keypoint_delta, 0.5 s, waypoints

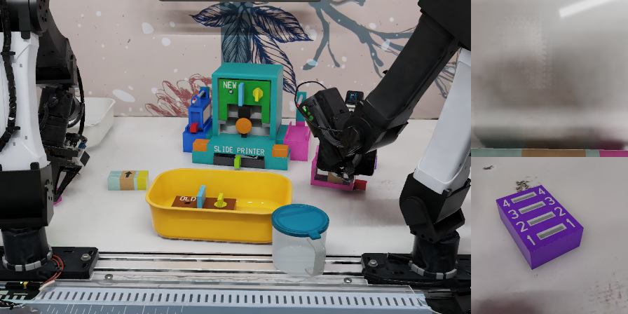R 226 396 983, 32 42 85, 94 0 -35, 5. L -370 443 929, -18 91 -38, 91 1 -42, 76. Camera 467, 0 37 93, 100 0 0

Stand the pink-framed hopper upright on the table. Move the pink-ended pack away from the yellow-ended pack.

R499502501505501498495501502 L500506497492499504511500495
